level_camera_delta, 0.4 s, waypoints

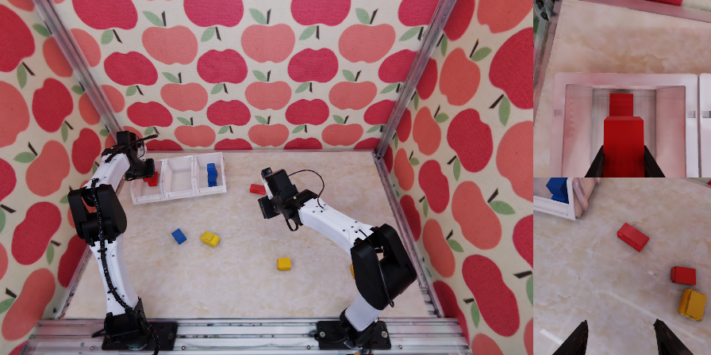R 5 740 503, -29 77 57, 90 2 43, 58. L -486 792 685, -8 88 47, 99 0 17, 31. Camera 873, -1 77 64, 100 1 0

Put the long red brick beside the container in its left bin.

R500500500 L498515518503502502484
